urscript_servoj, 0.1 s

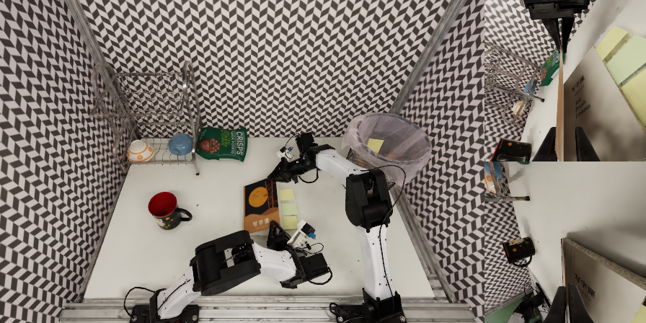R joints 16 134 107 -42 -53 26, 457 -36 79, -1 82 -57, 0 -57 -82, 2. L joints -76 126 74 -25 -81 -19, 263 -36 73, 96 22 -16, -2 -54 -84, 15. Camera -115 69 877, 63 1 -77, 0 -100 -1
servoj([0.2764, 2.3431, 1.8751, -0.7363, -0.9246, 0.4545]) # right
rq_move(250) # right
servoj([-1.3184, 2.2034, 1.2909, -0.4419, -1.4129, -0.3318]) # left
rq_move(214) # left

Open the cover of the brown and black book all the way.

servoj([0.2773, 2.3492, 1.8901, -0.7621, -0.9147, 0.4546]) # right
rq_move(255) # right
servoj([-1.3141, 2.1905, 1.2999, -0.4923, -1.4124, -0.3651]) # left
rq_move(255) # left
